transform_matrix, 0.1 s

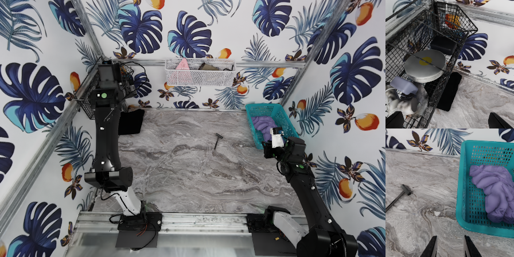R 330 -311 204, 86 12 -50, 15 -99 1, 28. L 444 390 434, 80 35 -49, 40 -92 0, 86. Camera -125 63 881, 63 0 -78, 1 -100 1
right matrix: 0.492 0.147 0.858 0.330 0.083 -0.989 0.122 -0.311 0.866 0.011 -0.499 0.204; gripper: 0.028
left matrix: 0.453 0.401 0.796 0.444 0.199 -0.916 0.348 0.390 0.869 0.001 -0.495 0.434; gripper: 0.086

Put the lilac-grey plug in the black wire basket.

right matrix: 0.494 0.146 0.857 0.330 0.082 -0.989 0.121 -0.311 0.866 0.010 -0.501 0.204
left matrix: 0.461 0.452 0.764 0.439 0.231 -0.892 0.388 0.378 0.857 -0.003 -0.516 0.425; gripper: 0.093
